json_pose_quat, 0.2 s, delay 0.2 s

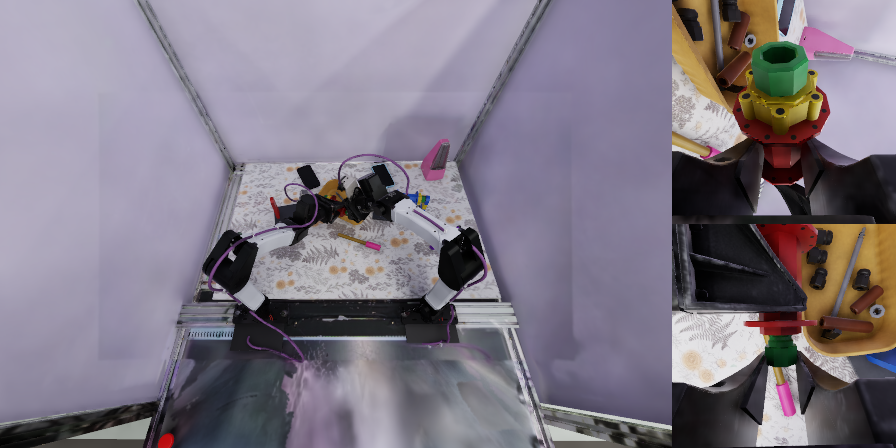R 337 -31 165, 41 56 -72, 80 -59 0, 27. L 372 13 160, 74 -53 -41, 33 -24 91, 34. Camera -174 11 958, 51 2 -86, 1 -100 -2
{"right": {"position": [0.337, -0.031, 0.165], "rotation": [0.168, -0.828, -0.418, -0.333], "gripper": 0.027}, "left": {"position": [0.372, 0.013, 0.160], "rotation": [0.483, 0.749, 0.381, 0.247], "gripper": 0.034}}

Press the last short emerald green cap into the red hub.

{"right": {"position": [0.345, -0.022, 0.166], "rotation": [0.167, -0.829, -0.418, -0.333], "gripper": 0.000}, "left": {"position": [0.372, 0.014, 0.159], "rotation": [0.482, 0.749, 0.381, 0.249], "gripper": 0.000}}
